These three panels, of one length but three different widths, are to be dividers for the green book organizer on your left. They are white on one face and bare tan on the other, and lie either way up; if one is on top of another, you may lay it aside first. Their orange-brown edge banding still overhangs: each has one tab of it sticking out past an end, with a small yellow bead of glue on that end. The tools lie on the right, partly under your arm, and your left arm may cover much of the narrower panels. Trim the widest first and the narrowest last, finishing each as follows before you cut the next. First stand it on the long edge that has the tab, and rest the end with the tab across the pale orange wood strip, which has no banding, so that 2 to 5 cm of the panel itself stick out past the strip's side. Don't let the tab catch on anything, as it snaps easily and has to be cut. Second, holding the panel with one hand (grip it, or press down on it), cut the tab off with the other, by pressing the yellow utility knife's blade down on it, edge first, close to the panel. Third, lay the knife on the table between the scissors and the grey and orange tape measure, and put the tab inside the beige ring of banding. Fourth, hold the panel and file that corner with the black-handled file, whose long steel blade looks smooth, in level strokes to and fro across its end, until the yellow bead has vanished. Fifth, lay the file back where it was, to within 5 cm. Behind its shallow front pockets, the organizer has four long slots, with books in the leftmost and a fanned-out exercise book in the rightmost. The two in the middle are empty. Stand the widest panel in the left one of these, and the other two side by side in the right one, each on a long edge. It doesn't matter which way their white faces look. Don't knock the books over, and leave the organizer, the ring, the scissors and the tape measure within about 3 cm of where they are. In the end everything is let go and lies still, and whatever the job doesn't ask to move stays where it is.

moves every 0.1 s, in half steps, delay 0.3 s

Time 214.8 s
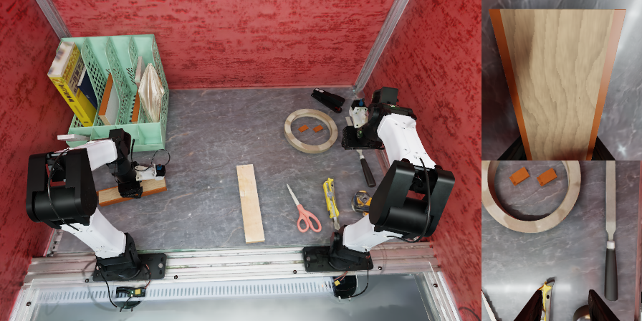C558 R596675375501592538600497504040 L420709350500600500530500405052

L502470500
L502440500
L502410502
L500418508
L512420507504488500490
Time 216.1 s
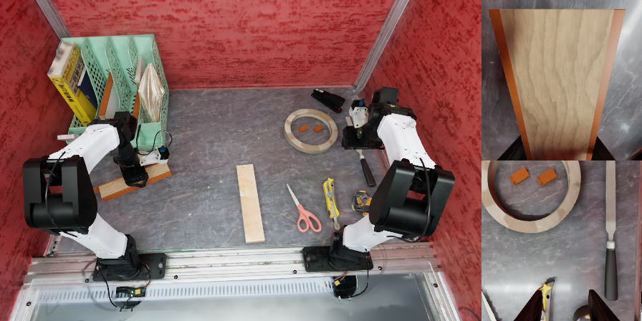C558 R596675375501592538600497504040 L427692353500600498550498413052

L552462512498436490490
L554468512495438488490
L556472510493438486490
L558474511493440482490
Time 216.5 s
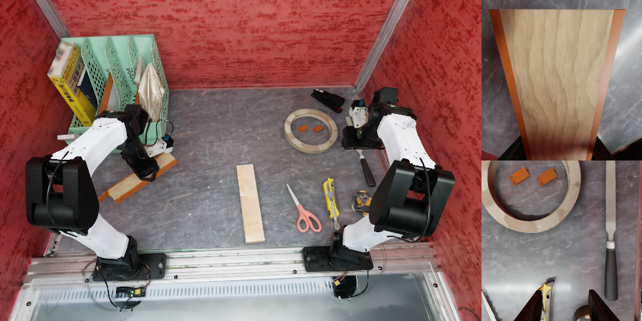C558 R596675375501592538600497504040 L434687355501600499571499430052

L558474511493440480490
L560474513493442476490
L561474515493444474490
L563476515495446472490
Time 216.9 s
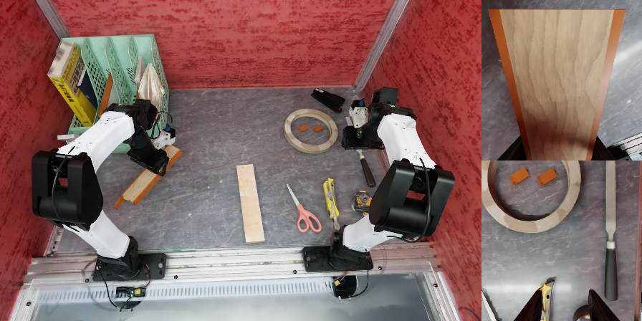C558 R596675375501592538600497504040 L441685357507600497588493453052

L563476517497448470490
L565476521499448466490
L565476523502450462490
R472494491500494504510 L561478523504456464490
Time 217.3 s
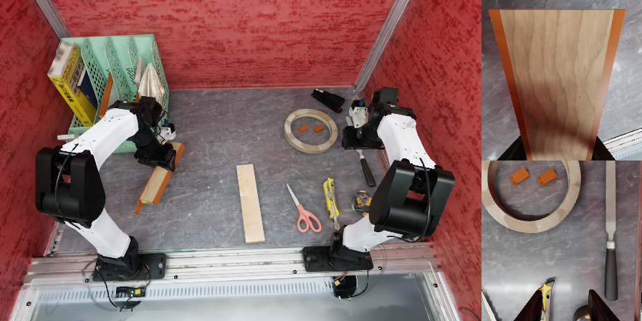C558 R596675375501592538600497504040 L447684358517598496596482477052

R443488483500486508510 L557478517505462466490
R417484476499480512506 L553474516507466466490
R407478470499480516500 L551468518511468466490
R409476464499482516500 L549464522513470467490
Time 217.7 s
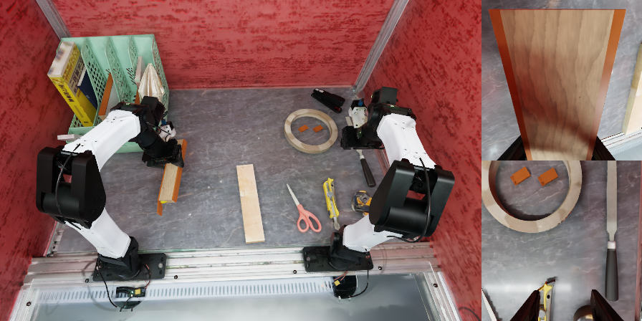C558 R594675374500593538600497506047 L454684360530595499595470501052

R410482460497482518500 L549464522513472467490
R439490467495490514500 L541466520513480475490
R439492467493490514500 L539466520515482475490
R433492465493488514500 L541466522517482473490
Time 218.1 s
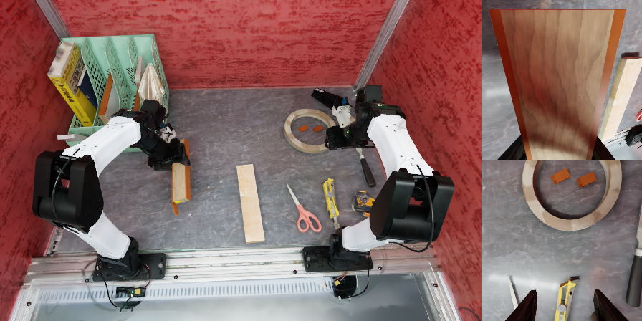C558 R580671372490592538598503519050 L458685360540592505590460516052

R416486462495482516500 L543466520517480469490
R410478462495480516500 L545464522519478467490
R412476462495482516500 L547462526521478467490
R413476466493484516500 L547458528521480467490
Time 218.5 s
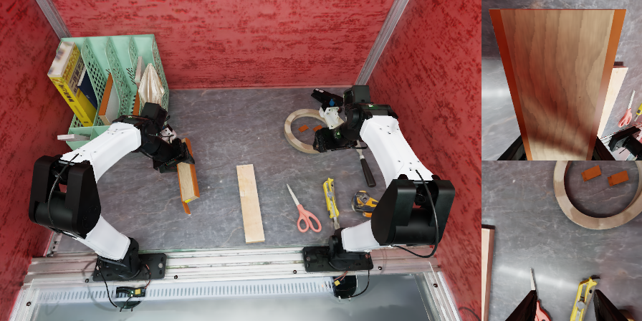C558 R569670369482592535596509527050 L462685361546588511585453524052

R413470470495484516500 L547456532523480467490
R413466472495484516500 L547456532525480467490
R413468472493484516500 L547456530527482467490
R413472470491484516500 L545452532528482465490
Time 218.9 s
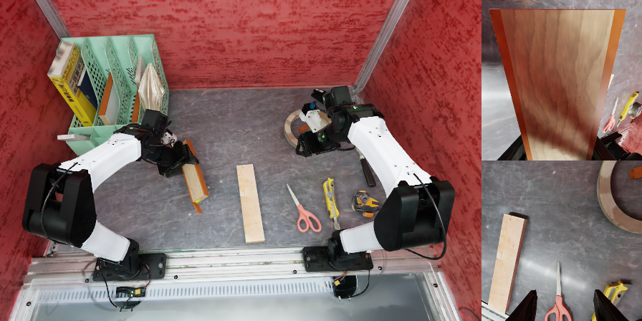C558 R555668364472592529591516539050 L466686361552583518577445533052

R415478472487484515500 L544448536530482465490
R415480470487484513500 L544446536532482465490
R413480472487484513500 L544444536532484465490
R413478470487482513500 L542442536534484465490
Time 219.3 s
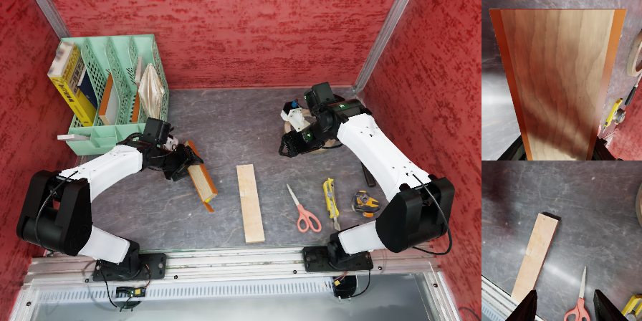C558 R540663360463590523584523549050 L469688361557577527568437538052

R413478472485482513500 L540440540535482468490
R413482472485482511500 L542440542538480466490
R415488472485484511500 L542436544540478466490
R431492475488488509500 L536432544537480468490
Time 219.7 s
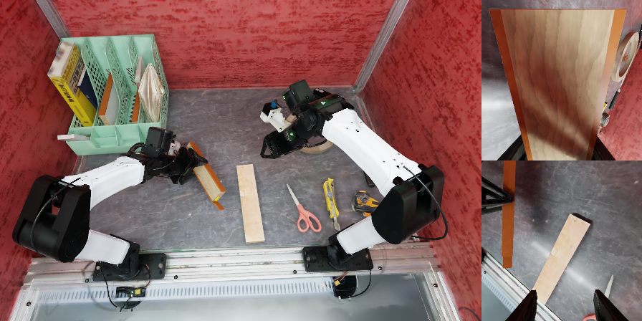C558 R526660356455588514577530557050 L474689361562570536557429541052

R447508482492494508500 L536428546539478468490
R458518490494498506500 L536428546540478466490
R464524496 L534432542537480468490
R476522501 L526436539533484473490
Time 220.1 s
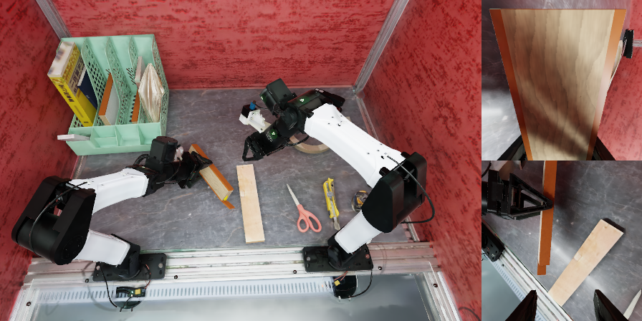C558 R513659352451587504570536562050 L478690361564562545546422541052

R482526501 L518434539529490479490
R484526501 L514434535527494483490
R484528499 L513440531525496485490
R486528499 L511444527523498487490
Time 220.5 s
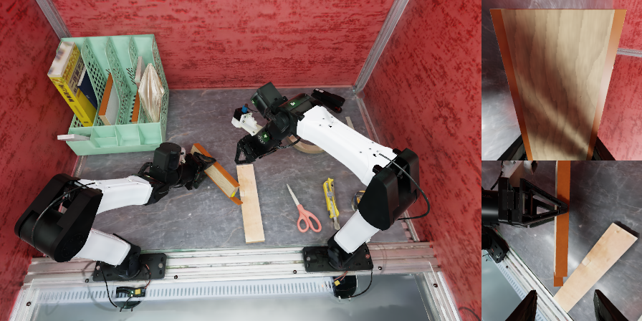C558 R509661351449586502568538562050 L481690362565554554537416539052

R488526501 L511446525523498487490
R488526501 L511452521521498489490
R488526499 L509458518516498491490
R490522500 L507466512512500493490
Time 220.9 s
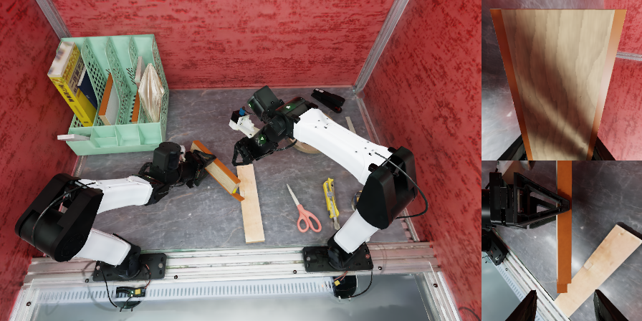C558 R507664351449586502568539562050 L481687364565550557534414537052

R494518502 L506476508510500496490
R498514502 L504482504506502496490
R500512502 L502486502
R500514500 L502490502
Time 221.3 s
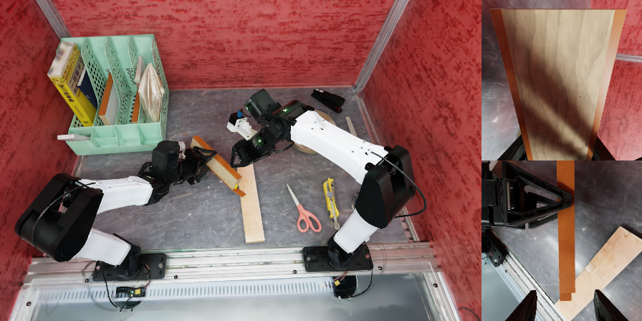C558 R505666351449586502568539562050 L482684366566545560531411533052

R500512500 L500492502
R500512500 L502496502
R500506500 L502496500
L502496500
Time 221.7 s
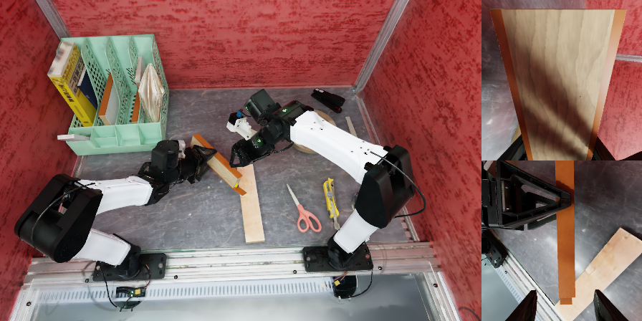C558 R505666351448586502568539562050 L482682366567543561530410531052

hold
hold
hold
L500504498
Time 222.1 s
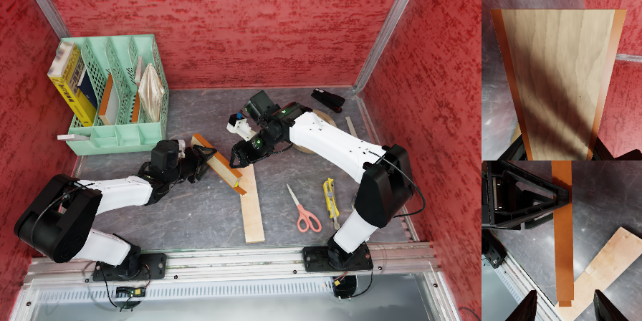C558 R505667351449586502568540561050 L482682367567542561530409530052

L500504498
L500504498
L500504498
L498504498
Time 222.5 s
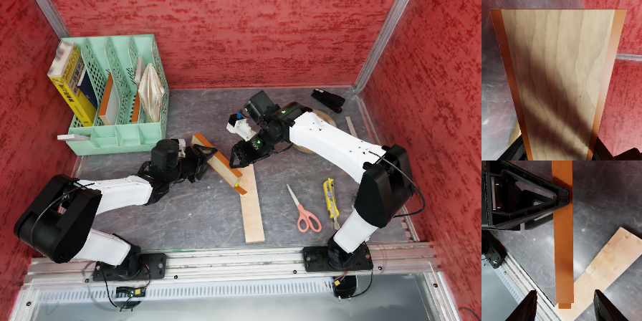C558 R505667351449586502568540561050 L483681367567542561529409530052

R490518500 L498504500
R480532499 L498504500
R478534499
R478530503502498500500
R480522509
R480518509
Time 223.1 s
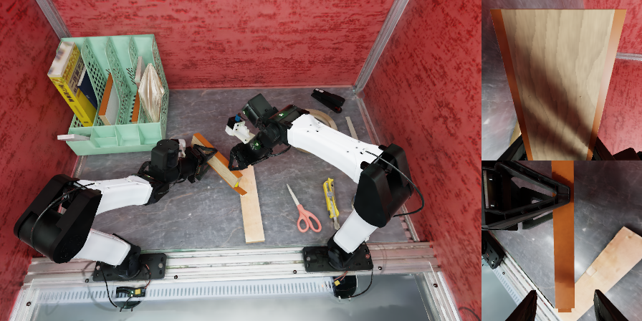C558 R504670350449586501568539561050 L483682366567542561530409530052

R482518507
R486516505
R490510506
R490508506
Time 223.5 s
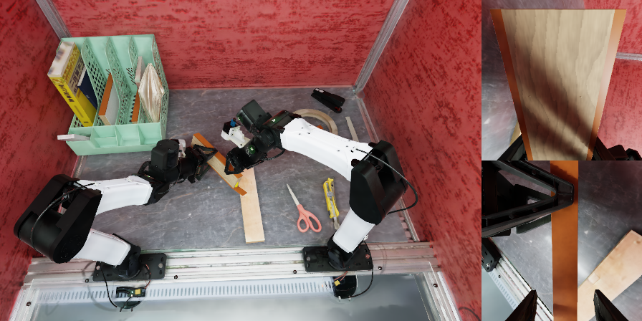C558 R501675350450586501568539562050 L483682366567542561530409530052

R490510506
R488514503
R492512504
R494508504
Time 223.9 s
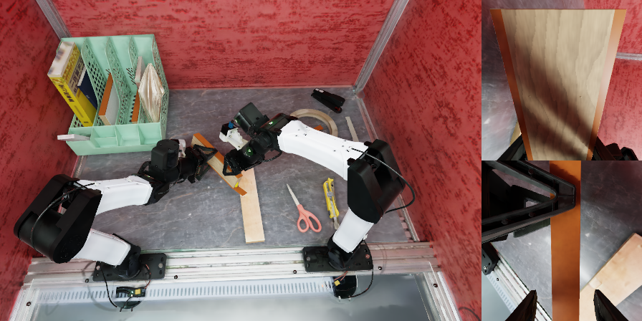C558 R499677350449586501568539562050 L483682366567542561530409530052

R496502506
R498500504
R498500504
hold
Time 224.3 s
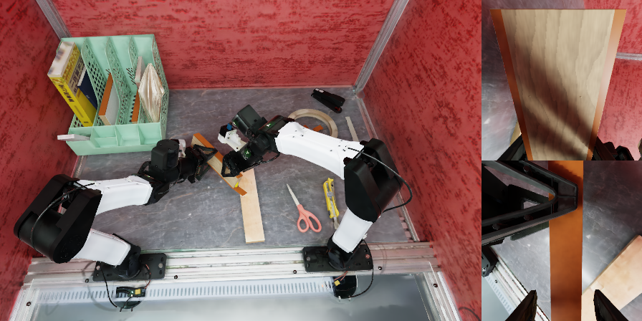C558 R498678350449586501568539562050 L483682366567542561530409530052

hold
R498500502500500502460
R500500502500500502460
R500500502500500500469
R500500500500500500479
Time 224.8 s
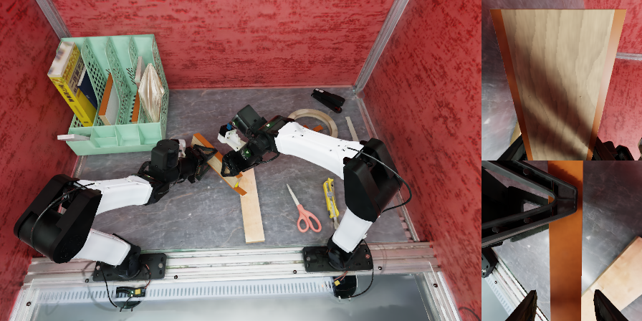C558 R498679351449586502568539562041 L483682366567542561530409530052

R500500500500500500479
R500500500500500500479
L500502500500500500525
L500502500500498500525
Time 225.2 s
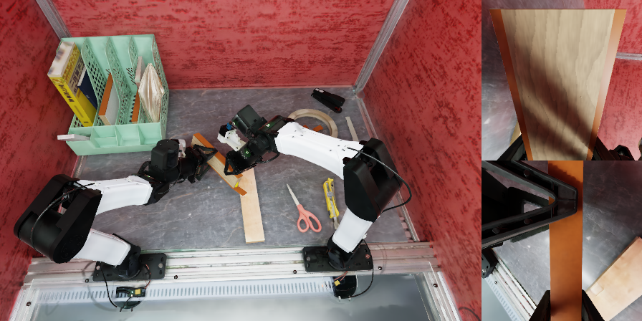C558 R498679351449586502568539562022 L483682366567542561530409530052

L500502500500498500522
R498494502 L498506496
R498490502 L496510498
R498490502 L496510498
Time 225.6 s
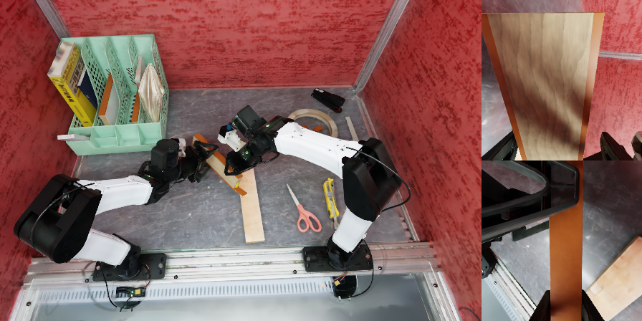C558 R498680351450587501568539562022 L483681367568541561529409529075

R498490502 L477498481
R498490502 L460486464
R498490502 L446480450498502506479
R498492502 L442480445498504508479
R510494508508488496490 L452498458501512520489
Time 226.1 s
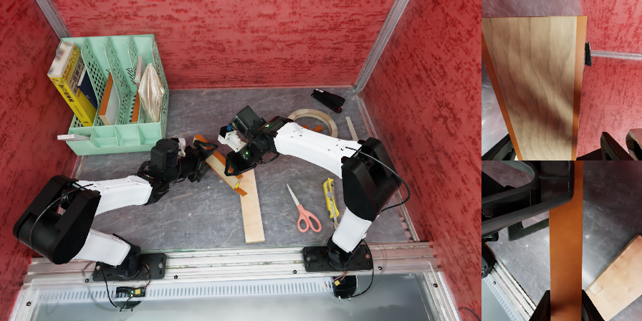C558 R498680351450587501568539562022 L482680366568541561529409529076

R519496517516476491490 L458530462499518534500
R525498523523464487490 L461550472498524546500
R529500531527458485490 L465544480502528550500
R531508531527454483490 L468524489510534550500
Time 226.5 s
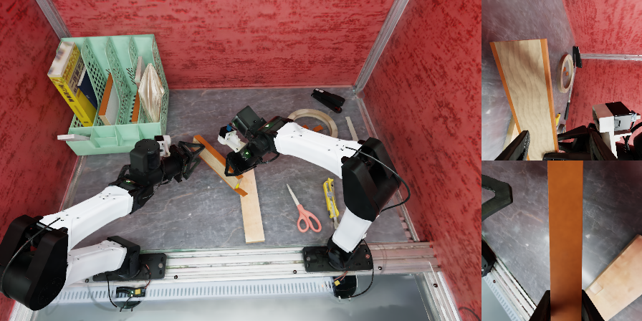C558 R499680350451587500567538564022 L474670362566537565530407522055

R533514527525452481490 L470518491514536551500
R533516523523450481490 L468524489512540551500
R533514523521448481490 L467532487510540550500
R533512525519448481490 L467532485508542548500
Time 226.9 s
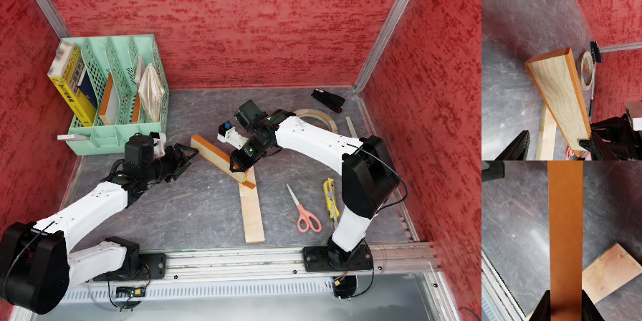C558 R503679354456590503556525579022 L468673362563549561552416515055

R535512526519448481490 L467528483508546546500
R535512524517448481490 L467526485508548544500
R537512520513446479490 L467524485510550540500
R535514520511446478490 L467526483508552538500
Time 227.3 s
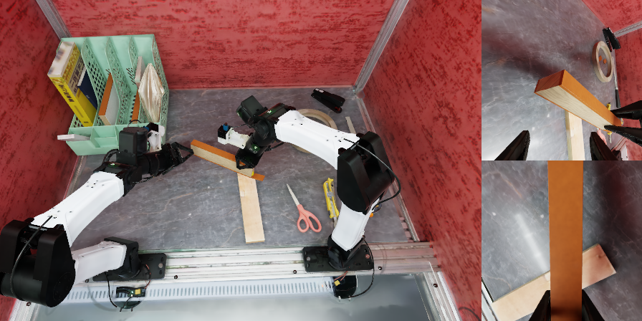C558 R507680359463593504538512592022 L462673363559559556571430498055

R533516517509448480490 L469524481509552534500
R528516507505462484490 L481520479505542524500
R522522501501472488490 L489516475501536518500
R514526499498480492490 L495514476499530512500
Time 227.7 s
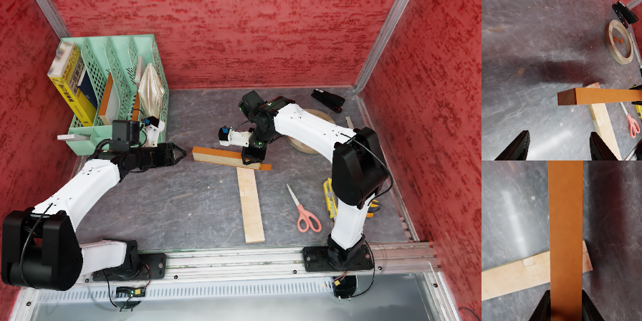C558 R512681363470595504515500599022 L456674365556567549582447479055

R510530498498486492490 L495512482498524510500
R510532498496488494490 L495510484498520508500
R510534498496490494490 L495510484496520508500
R512538497494492494490 L495510486496518506500
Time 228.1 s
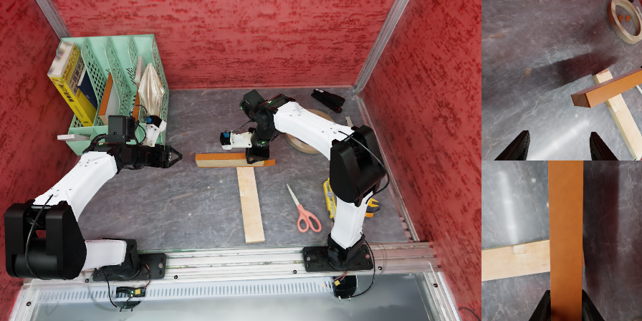C558 R514682364474596504501496600022 L453675365555571544583457464055

R512542495494492494490 L495510486496518506500
R510536494494494494490 L499510484494514502500
R508528494494496494490 L503508484492510500500
R506522494494498496490 L505506484492508498500
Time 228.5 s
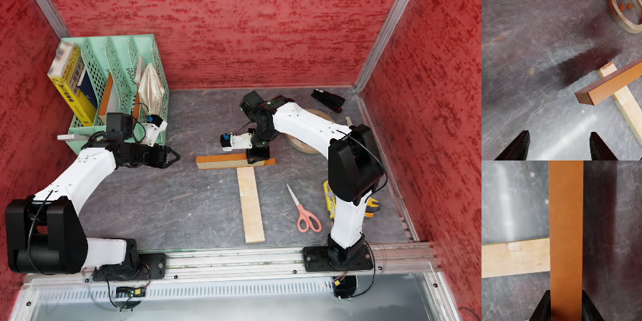C558 R514684365475597504497495600022 L452675365555573542582463457055

R506522492492500496490 L505506484492506496500
R506520492492500496490 L505506484492504496500
R506520490492500496490 L505506488492502496500
R506518490492500498490 L504504492494502498500
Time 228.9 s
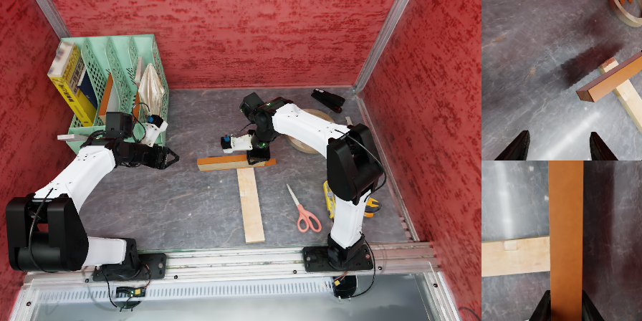C558 R515685365475597505495494600022 L451676365555573540581465454055

R506512492 L502502496
R504506494
R502502494
R500500494
